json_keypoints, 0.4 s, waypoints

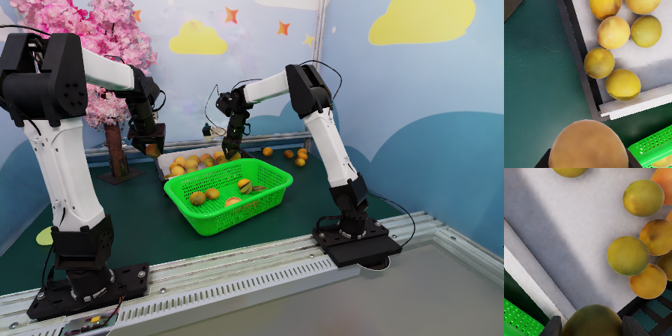R 446 -62 118, 37 16 -92, 89 -35 29, 44. L 373 203 177, 40 -3 -92, -10 -100 -1, 47. Camera -402 90 432, 88 -26 -40, -28 -96 0
{"right": {"points": [402.4, -81.5, 228.1, 418.2, -50.8, 108.9, 474.8, -72.9, 127.6]}, "left": {"points": [325.6, 207.2, 286.7, 370.2, 169.7, 176.5, 376.8, 236.7, 176.9]}}

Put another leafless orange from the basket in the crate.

{"right": {"points": [405.2, -60.2, 243.5, 432.3, -21.2, 129.5, 483.1, -41.2, 149.5]}, "left": {"points": [324.6, 206.5, 291.7, 371.8, 170.4, 183.0, 377.8, 231.5, 182.6]}}
